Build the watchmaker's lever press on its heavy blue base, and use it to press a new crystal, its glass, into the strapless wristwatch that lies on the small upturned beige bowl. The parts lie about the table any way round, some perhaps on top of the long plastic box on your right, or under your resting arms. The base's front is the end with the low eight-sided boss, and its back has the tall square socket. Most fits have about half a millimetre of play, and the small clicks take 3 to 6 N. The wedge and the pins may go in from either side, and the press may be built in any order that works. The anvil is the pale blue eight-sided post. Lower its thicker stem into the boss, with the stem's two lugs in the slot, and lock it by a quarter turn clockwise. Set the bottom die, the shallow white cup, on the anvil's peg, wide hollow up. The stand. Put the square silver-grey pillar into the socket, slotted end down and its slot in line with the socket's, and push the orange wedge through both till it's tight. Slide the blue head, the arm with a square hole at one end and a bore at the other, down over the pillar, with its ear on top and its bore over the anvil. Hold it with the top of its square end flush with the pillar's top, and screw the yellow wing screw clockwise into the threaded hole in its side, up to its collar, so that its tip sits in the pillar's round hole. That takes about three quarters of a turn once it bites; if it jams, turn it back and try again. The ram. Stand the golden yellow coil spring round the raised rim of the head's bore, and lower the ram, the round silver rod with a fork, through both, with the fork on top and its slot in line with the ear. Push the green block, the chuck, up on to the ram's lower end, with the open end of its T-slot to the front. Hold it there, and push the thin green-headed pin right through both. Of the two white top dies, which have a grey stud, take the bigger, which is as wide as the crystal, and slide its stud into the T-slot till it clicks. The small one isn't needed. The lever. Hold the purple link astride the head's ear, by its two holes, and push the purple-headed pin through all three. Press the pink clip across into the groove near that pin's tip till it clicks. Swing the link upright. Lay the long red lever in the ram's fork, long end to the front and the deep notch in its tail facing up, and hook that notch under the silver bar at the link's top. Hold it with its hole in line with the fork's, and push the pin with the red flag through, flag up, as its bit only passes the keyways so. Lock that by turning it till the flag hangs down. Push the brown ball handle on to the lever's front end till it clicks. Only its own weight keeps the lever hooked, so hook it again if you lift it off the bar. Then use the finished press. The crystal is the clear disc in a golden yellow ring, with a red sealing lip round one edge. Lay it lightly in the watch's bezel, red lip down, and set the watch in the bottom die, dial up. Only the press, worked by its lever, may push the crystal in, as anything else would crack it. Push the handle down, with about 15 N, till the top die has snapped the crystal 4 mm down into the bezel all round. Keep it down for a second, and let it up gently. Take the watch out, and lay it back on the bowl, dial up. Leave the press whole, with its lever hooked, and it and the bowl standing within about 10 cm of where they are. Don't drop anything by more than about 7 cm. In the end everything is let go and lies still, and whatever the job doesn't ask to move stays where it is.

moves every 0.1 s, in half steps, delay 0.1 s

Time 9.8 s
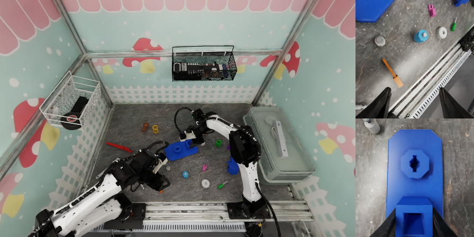C551 R518711366453587484468500595044 L485693306554584507573458446071

R508496500501486501490
R508496500501490501490
R508496500501490501490
R510496498501490501490
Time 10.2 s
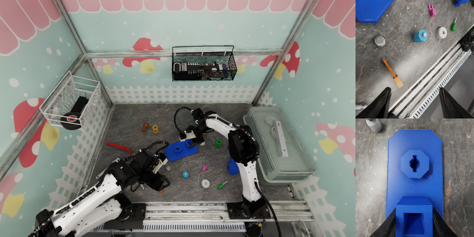C551 R518711366454587483465500594044 L485693306554584507573458446071

R510496498501490501490
R510496498501490501490
R510496498501490501490
R508496500501492501490
R508496500501494501490
R508496500
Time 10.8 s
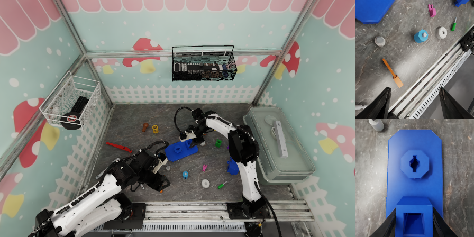C551 R518711366454587482463500593044 L485693306554584507573458446071

R507496501
R507496501
R504496501
R504496501
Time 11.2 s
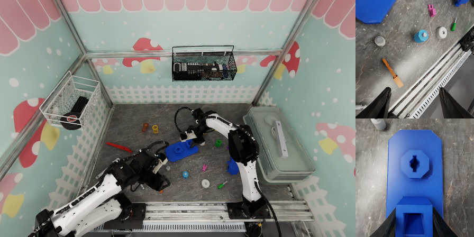C551 R519711366454587481461499592044 L485693306554584507573458446071

R501496501
R501496501
R501496501
R501496501
R501496501
R501496501
R501496501
R501496501
R501496501
R501496501500500500520
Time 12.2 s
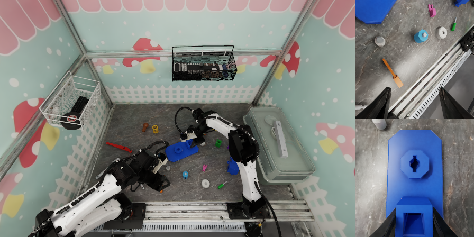C551 R519711366454587481461499592044 L485693306554584507573458446071

R500494503500500500520
R500494500500502500516
R487494493
R487490485496498502500
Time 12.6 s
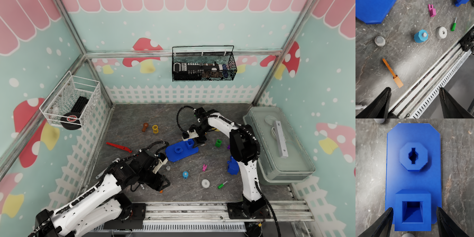C551 R522711367454587482461499592063 L485693306554584507573458446071

R495484485
R507466490
R514446497
R521424504503498506500
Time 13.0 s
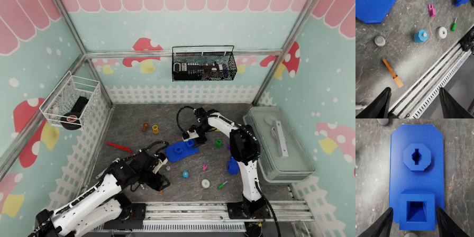C551 R522710366455587480461501592063 L485693306554584507573458446071

R531412511507500510500
R526432505506500508500
R525436485507500513500
R520436467510500515500
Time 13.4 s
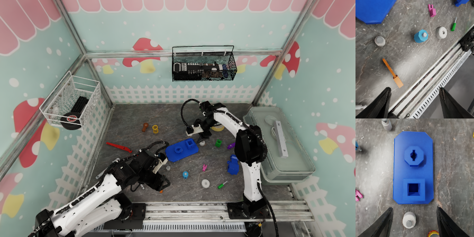C551 R527698369453587486461494592063 L485693306554584507573458446071

R522438457509500517500
R522434454512500520500
R519442451512500520500
R518452443509500517500
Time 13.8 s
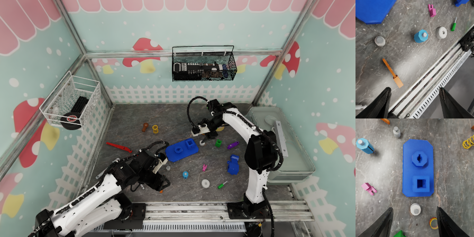C551 R533687362449585491462486592063 L485693306554584507573458446071

R517454439507500515500 L507504507502500507500
R515452437506500517500 L516508515502500513500
R517456436506500517500 L522510521503500517500
R518456432506500517500 L532514528502502524482
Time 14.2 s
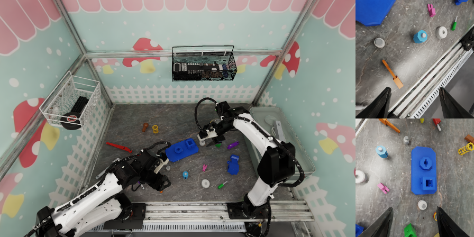C551 R538678352445583497463479591063 L486693307552585507573460444071

R518458429503500517500 L539516529501504531482
R518458426502500516500 L545512529501506531489
R518458426502500516500 L545512529501506534500
R518460423500498514500 L540516525498506537500
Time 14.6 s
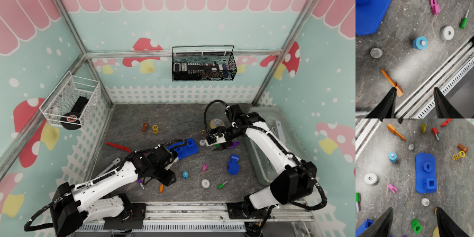C551 R542670342440580503465471589063 L495695311540592504574471440053

R518462426499498516500 L536516520497506538500
R518460429499498516500 L536522520495508543500
R517464433499498516500 L533524518497508544500
R513470443500498514500 L523526514495508543500
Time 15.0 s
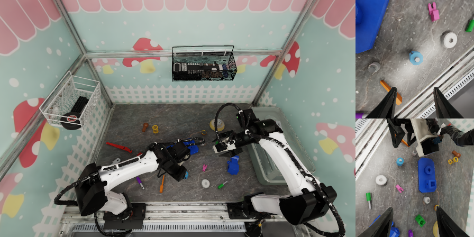C551 R547662331436577508467463587063 L505696316525597503574482435053

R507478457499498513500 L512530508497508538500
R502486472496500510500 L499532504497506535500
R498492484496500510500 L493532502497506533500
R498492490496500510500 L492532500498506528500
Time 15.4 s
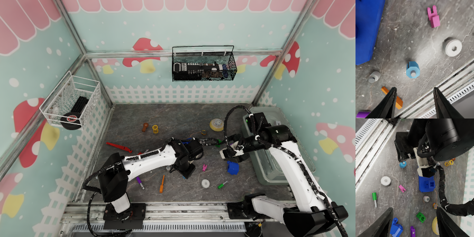C551 R550657325434574512469459586063 L512699319512599502573492432053

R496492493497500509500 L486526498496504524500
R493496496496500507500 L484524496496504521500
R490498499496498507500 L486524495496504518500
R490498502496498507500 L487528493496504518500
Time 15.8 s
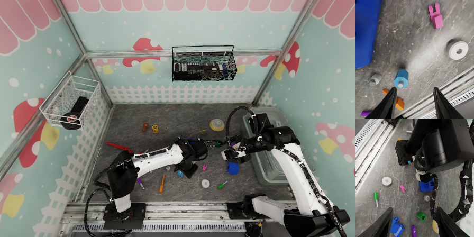C551 R551656324434574513470458586063 L514701320506600502572497430053

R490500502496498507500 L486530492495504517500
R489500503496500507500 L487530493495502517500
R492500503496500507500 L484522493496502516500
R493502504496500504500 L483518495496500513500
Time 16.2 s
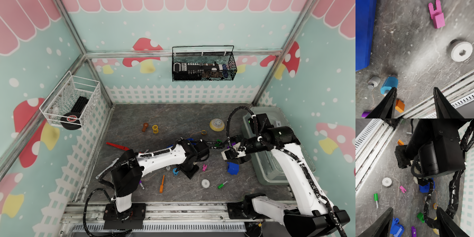C551 R551656324433573512470458586063 L515704320503600501571499429053

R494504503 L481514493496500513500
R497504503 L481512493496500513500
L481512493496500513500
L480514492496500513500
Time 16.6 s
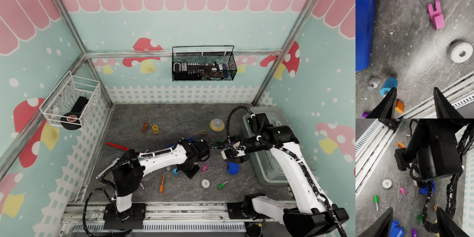C551 R550656324432572510470459586063 L515704320503600501570499429053

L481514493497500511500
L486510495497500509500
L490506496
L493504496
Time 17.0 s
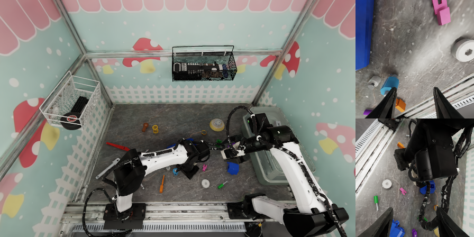C551 R550656324431572511471460587063 L514705320499600501570501429053

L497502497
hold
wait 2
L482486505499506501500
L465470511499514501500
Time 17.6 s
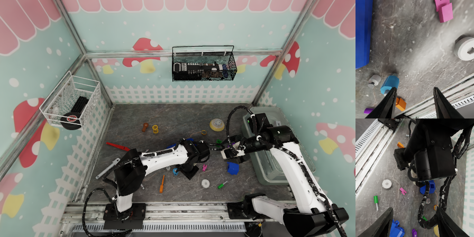C551 R550656324431572511471460587063 L513705319498600500570502429053

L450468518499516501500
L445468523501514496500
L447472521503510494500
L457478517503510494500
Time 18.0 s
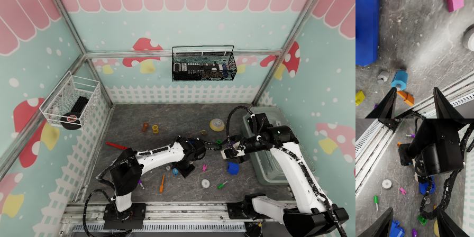C551 R550656324431572511471460587063 L507703321496600499566502425053

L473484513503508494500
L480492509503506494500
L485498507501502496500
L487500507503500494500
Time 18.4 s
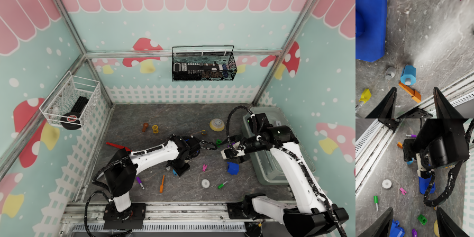C551 R550656324431572511471460587063 L502703322496600499563502423053

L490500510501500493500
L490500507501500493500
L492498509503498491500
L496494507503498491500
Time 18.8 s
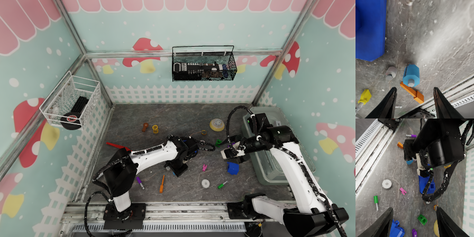C551 R550656324431572511471460587063 L500706322494600498563502422053

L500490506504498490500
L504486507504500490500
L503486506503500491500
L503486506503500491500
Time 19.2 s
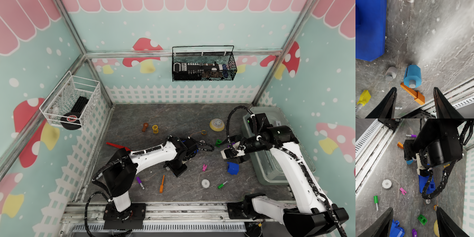C551 R550656324431572511471460587063 L499706322494600498563502422053

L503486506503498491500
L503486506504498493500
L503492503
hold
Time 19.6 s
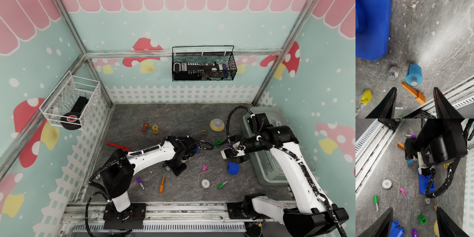C551 R550656324431572511471460587063 L499705323497600500563502423053

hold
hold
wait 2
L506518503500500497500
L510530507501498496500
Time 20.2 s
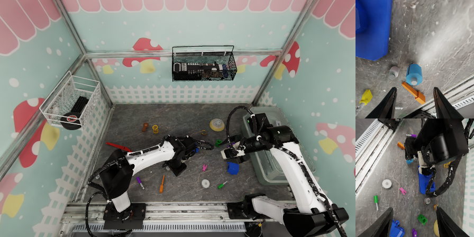C551 R550656324432572511471460587063 L499705323497600500563502423053

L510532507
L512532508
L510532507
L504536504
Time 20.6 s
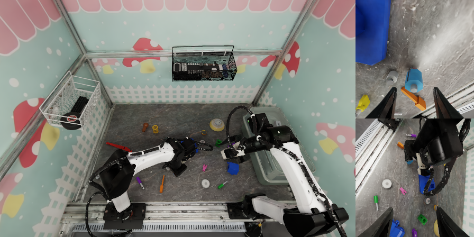C551 R550656324432572511471460587063 L500708324499600501563501423053

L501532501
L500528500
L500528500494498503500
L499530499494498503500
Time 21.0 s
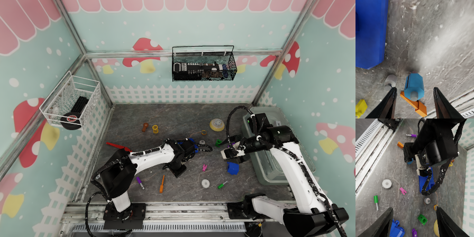C551 R550656324432572511471460587063 L500711324500600502563501423052

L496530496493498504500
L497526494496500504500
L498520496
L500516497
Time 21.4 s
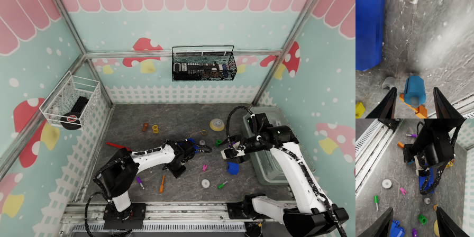C551 R550656324432572511471460587063 L499713324499600501564501423052

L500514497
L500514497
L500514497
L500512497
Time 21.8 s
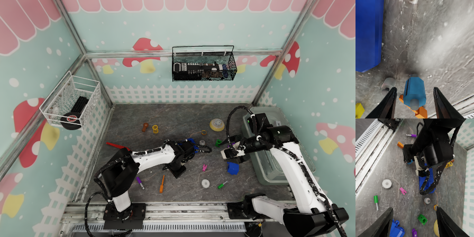C551 R550656324432572511471460587063 L499714324499600500564501423052

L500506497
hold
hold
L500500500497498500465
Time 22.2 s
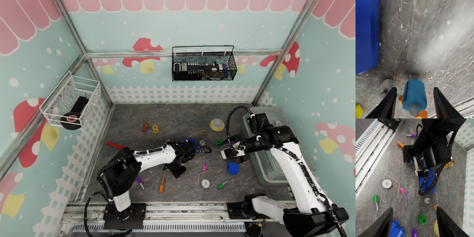C551 R550656324432572511471460587063 L499715324498600500564501423052

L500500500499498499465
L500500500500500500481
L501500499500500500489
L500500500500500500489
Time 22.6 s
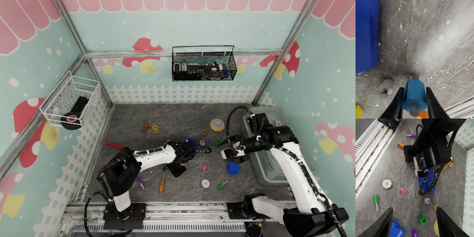C551 R550656324432572511471460587063 L499715324498600499564501423029

L500500500500500500489
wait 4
L496482496497498503490
L490462493496496504490
L494452497497486503490
L500446500500476500490
L503448506501464499490
L503450508503456497490
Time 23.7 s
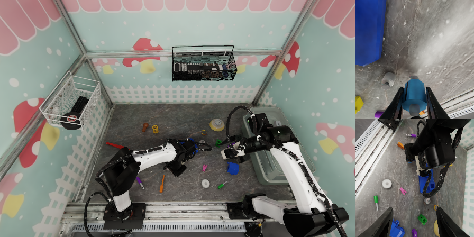C551 R550656324432572511471460587063 L499711323496600497569501427029

L505454515503450497490
L506458520503448497490
L506462525504446498490
L505468527504446498490
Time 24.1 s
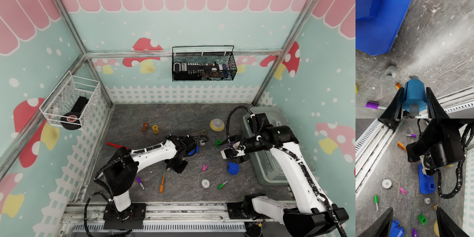C551 R550656324432572511471460587063 L500707325497600497583501444029

L505478530501446501490
L502482532500446503490
L504484537499446501490
L504482537500446500490
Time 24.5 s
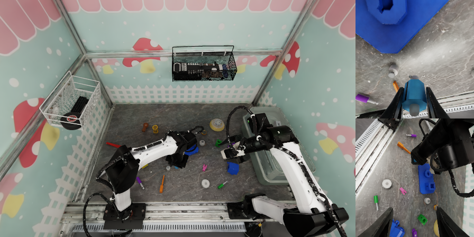C551 R550656324432572511471460587063 L501704330498600497595501467029

L504480537501446501490
L504480537501446501490
L502480538500446503490
L501480540500446503490
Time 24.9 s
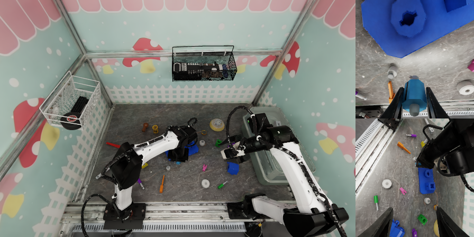C551 R550656324432572511471460587063 L503702336499600497600500493029

L498480540500446503490
L497480538500446503490
L497478538500446503490
L497478538499446504490
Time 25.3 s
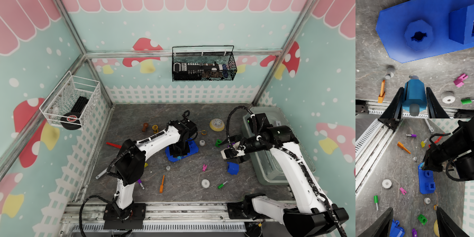C551 R550656324432572511471460587063 L504701342500600497599500515029

L497478535499446504490
L495478534499446504490
L492480531499446504490
L491478533499446504490
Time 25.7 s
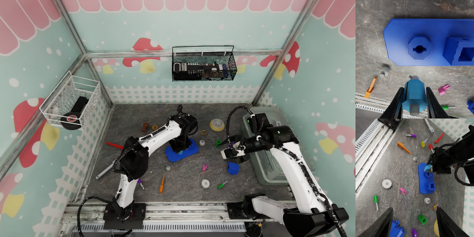C551 R550656324432572511471460587063 L505698349501600497592500540029

L491480530497446503490
L489482529497446503490
L489486526497446503490
L491488524499446504490
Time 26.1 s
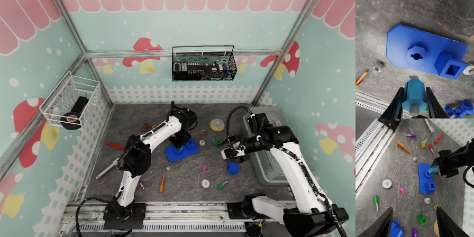C551 R550656324432572511471460587063 L505696355502600498576500565029

L493494521500446503490
L493498519500446503490
L490504516499448501490
L492506517500450503490
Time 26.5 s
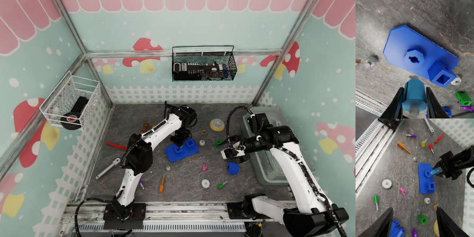C551 R550656324432572511471460587063 L505696358503600498560500580029

L495510514501458501490
L499512513503466500490
L500518511503480500490
L497526509501490501490
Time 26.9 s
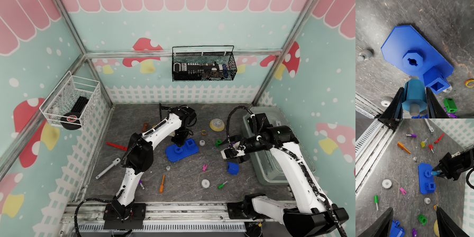C551 R550656324432572511471460587063 L505697360503600498541500591029

L496528507
L494522506
L493520504
L490520502
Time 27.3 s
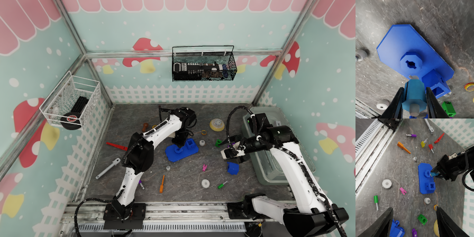C551 R550656324432572511471460587063 L505700360504600499539500592029

L489520497
L489518497499498504490
L490512499
L492502503
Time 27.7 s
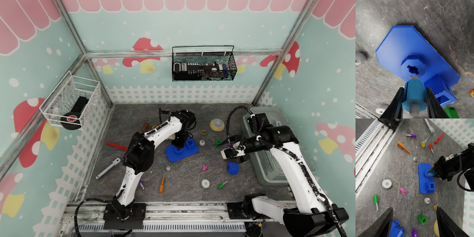C551 R550656324432572511471460587063 L504704359502600498539501592029

L490502502
L490498502
L490498502
L490498499
